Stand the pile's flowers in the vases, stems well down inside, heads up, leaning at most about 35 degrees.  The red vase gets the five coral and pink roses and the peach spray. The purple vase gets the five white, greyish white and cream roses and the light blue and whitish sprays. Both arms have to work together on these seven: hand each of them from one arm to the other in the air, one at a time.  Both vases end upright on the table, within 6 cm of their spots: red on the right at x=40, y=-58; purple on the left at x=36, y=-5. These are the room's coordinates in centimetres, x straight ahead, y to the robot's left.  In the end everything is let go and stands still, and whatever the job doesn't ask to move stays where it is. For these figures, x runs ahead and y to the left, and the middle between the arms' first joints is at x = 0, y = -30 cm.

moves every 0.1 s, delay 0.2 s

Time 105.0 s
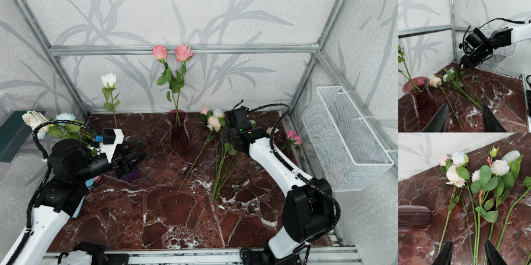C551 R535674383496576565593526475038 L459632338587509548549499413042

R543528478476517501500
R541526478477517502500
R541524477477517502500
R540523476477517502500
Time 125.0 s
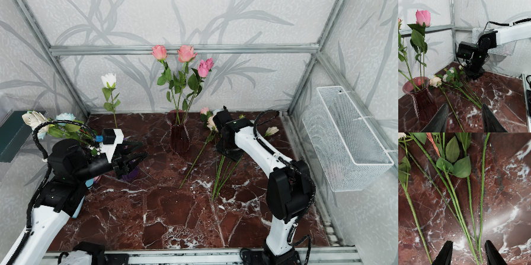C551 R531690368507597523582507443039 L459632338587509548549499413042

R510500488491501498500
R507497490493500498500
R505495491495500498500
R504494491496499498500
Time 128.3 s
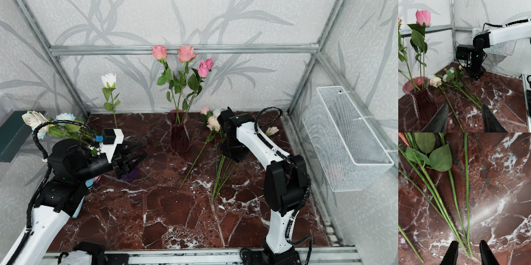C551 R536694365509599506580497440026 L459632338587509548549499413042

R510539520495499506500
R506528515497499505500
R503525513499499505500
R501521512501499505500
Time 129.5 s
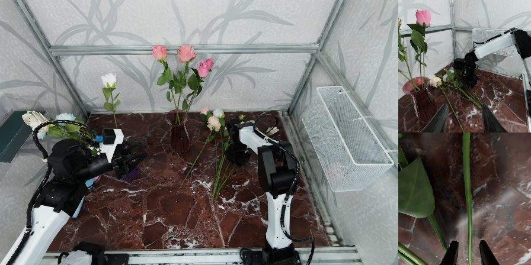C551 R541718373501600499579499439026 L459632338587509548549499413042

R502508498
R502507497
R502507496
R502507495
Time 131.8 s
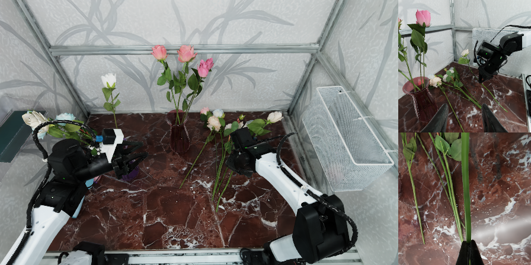C551 R533688354489592538587528459003 L459632338587509548549499413042

R474434480522480496497
R473429481523481497497
R473426481524481498497
R473427481524481498497
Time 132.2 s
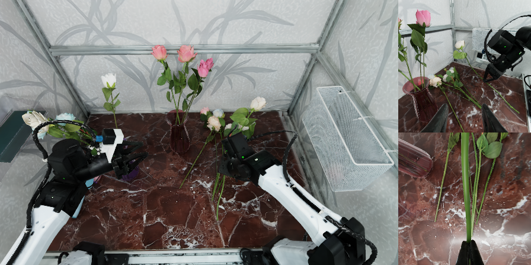C551 R523675346481585548594530485003 L459632338587509548549499413042

R475428480524481499497
R475431482524482500497
R476432484525483501497
R476436489526483502497
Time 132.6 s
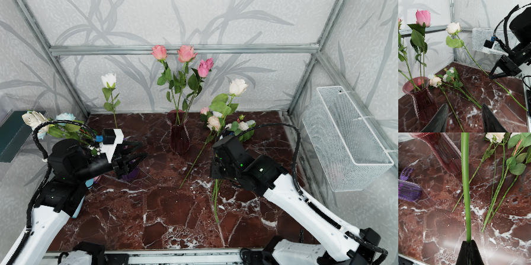C551 R511657338468575558595528517003 L459632338587509548549499413042

R476438493527484504497
R476440500529485508497
R473438505530485511497
R473442511531485514497
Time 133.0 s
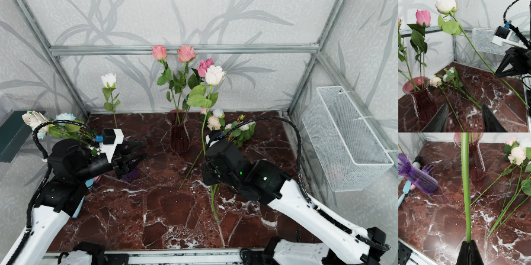C551 R503648334458566562590520540003 L459632338587509548549499413042

R472450513531485515497
R470458517531485516497
R470457520531485519497
R473455524531486522497
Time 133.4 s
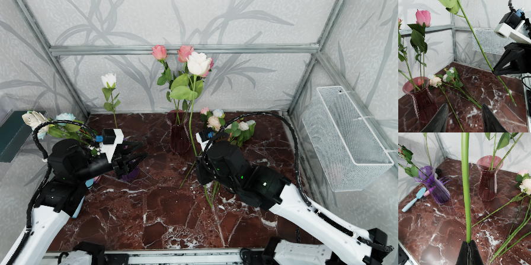C551 R496643337446551567582515555003 L459632338587509548549499413042

R476454522530488522497
R477454518528489521497
R480454514525490519497
R484455511522492518497
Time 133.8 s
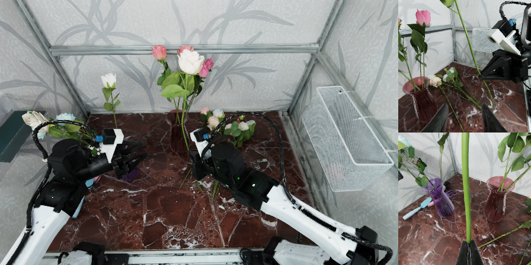C551 R489645345433531568573511567003 L459632338587509548549499413042

R489456508520493517497
R491459505517494515497
R493461503515495513497
R494463503514496512497
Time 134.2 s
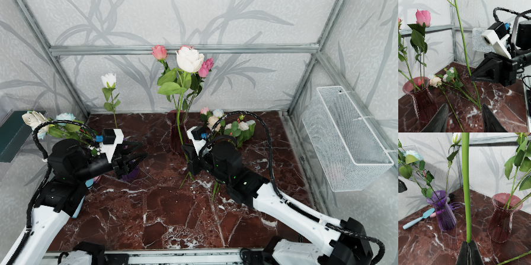C551 R485644349428519566569509572003 L459632338587509548549499413042

R495467503514496512497
R496470503513496511497
R498470501511497510497
R499467498510498509497
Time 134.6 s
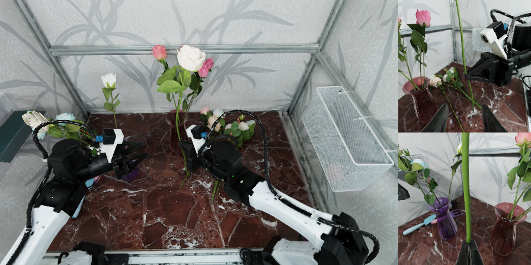C551 R483642352425511565566508575003 L459632338587509548549499413042

R500466496509499508497
R501469496508499508497
R501471496508499507497
R501471497508499507497
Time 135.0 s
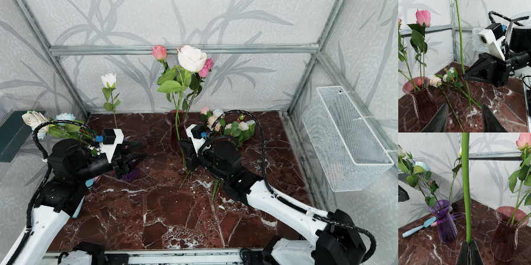C551 R482642353423507564564508576003 L459632338587509548549499413042

R501474497506499506497
R502479497505500505497
R502483497503500504497
R502486498503500503497
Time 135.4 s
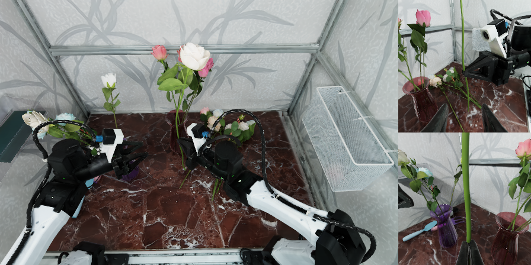C551 R482638352423502563563507577003 L459632338587509548549499413042

R501491499
R500496500
R499498500
hold
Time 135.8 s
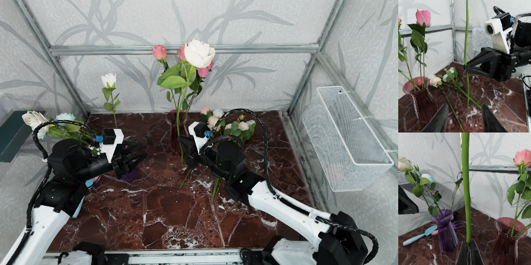C551 R482635352423498563563506577003 L459632338587509548549499413042

hold
hold
R500502500
R500502500
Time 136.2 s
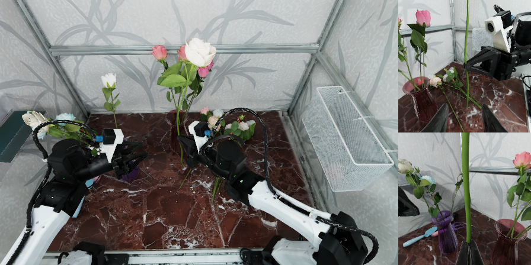C551 R482634352423497563563506577003 L459632338587509548549499413042

R500503501
R500502500
R499502500
R499502500
R500502501 L506496503500500500488
R500502501 L511493506500500500488
R500503500 L521485512501499501493
R500502500 L529476515
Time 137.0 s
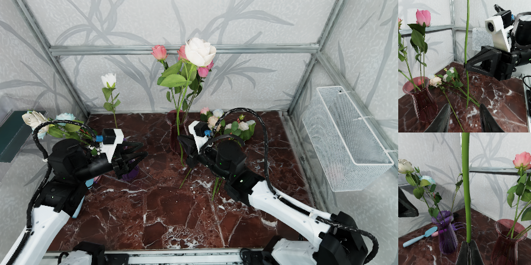C551 R482634352423497563563506577003 L459632339587509548549499413033

L533471518503498500500
L533473520502497500500
L528478520501497500500
L530482521501496500500
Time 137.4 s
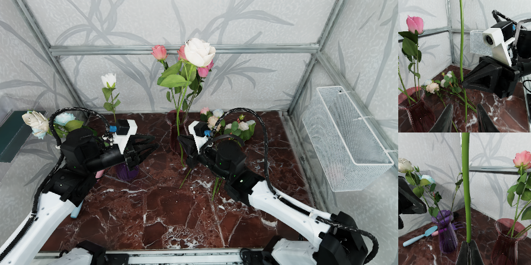C551 R482634352423498563563506577003 L469626342588510546546500411030

L532485522501497500500
L525490517
L521493516501497500500
L520494515502497499500
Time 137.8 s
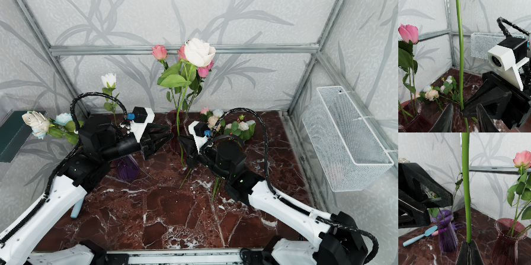C551 R482634352423498563563506577003 L481622349588511547547501412030

L520491512502498498500
L518492511502499498500
L510492507502499498470
L506489504503499498470
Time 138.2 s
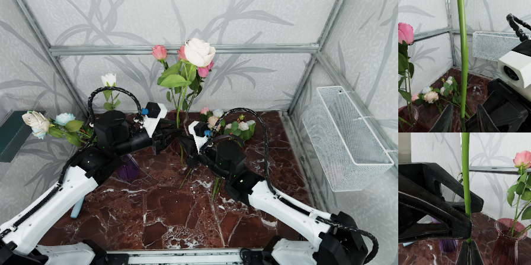C551 R482634352423498563563506577003 L486623352587513548548501412030

L503489502503499498489
L503489502503499498500
L503489502503499498500
L503489502503499498500
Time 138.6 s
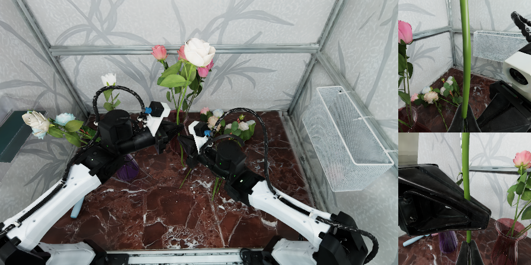C551 R482634352423498564563506577003 L487624353587513548548501413003

R499500500500500500533 L502489502503499498498
R499501500500500500533 L502490501503499498498
R499501500499500500523 L501492500502500498498
hold
L500504499
